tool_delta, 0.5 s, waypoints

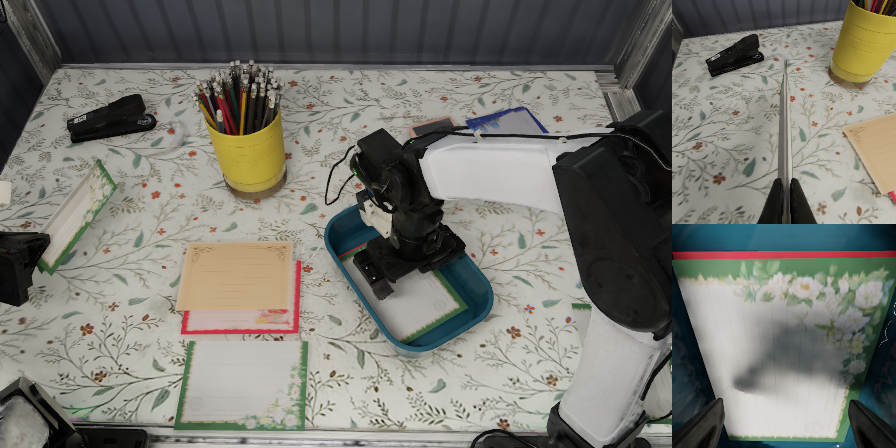R 89 668 375, 0 100 0, 86 0 51, 88. L -392 561 372, 24 50 83, 96 -1 -28, 4. Camera 704, -1 82 58, 100 2 0

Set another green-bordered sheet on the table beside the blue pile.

R498501524499497500501 L500500500500500500496
